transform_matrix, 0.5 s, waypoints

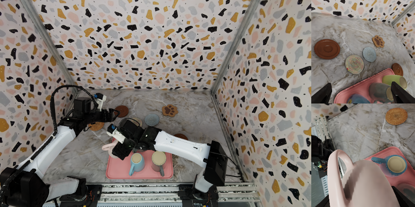R 162 105 206, 14 64 -75, 90 -41 -18, 79. L 347 167 234, 63 -55 -55, -33 -83 44, 91. Camera -137 -56 886, 65 -2 -76, -1 -100 2
right matrix: 0.424 0.895 0.138 0.162 0.648 -0.406 0.644 0.105 0.633 -0.184 -0.752 0.206; gripper: 0.079
left matrix: 0.701 -0.335 0.630 0.347 0.092 -0.833 -0.545 0.167 0.707 0.440 -0.553 0.234; gripper: 0.091

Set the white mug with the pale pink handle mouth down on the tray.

right matrix: 0.337 0.939 0.068 0.143 0.872 -0.338 0.354 0.114 0.355 -0.060 -0.933 0.185; gripper: 0.039
left matrix: 0.748 -0.364 0.555 0.362 -0.194 -0.920 -0.341 0.191 0.635 0.147 -0.759 0.208; gripper: 0.092
